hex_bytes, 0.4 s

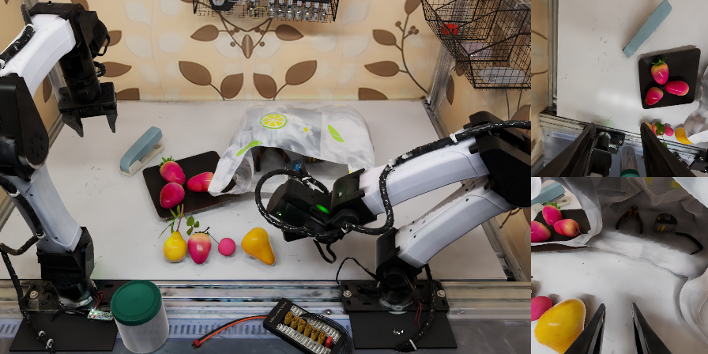R 60 680 677, -24 60 76, 95 -1 31, 30. L -348 534 783, -5 99 15, 97 1 25, 55. Camera 756, 0 65 76, 100 0 0

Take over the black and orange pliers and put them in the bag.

80B7FC7FD80980B7FAAA8800800800800800800679
